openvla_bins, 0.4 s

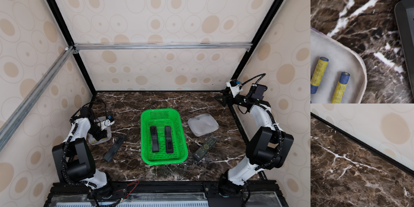R 391 -54 846, -63 -31 71, 74 -51 44, 75. L -316 193 863, 15 45 88, 72 56 -41, 25. Camera 881, 1 -65 -76

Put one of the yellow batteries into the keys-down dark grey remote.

128 128 128 128 128 128 205 110 115 137 125 146 154 60
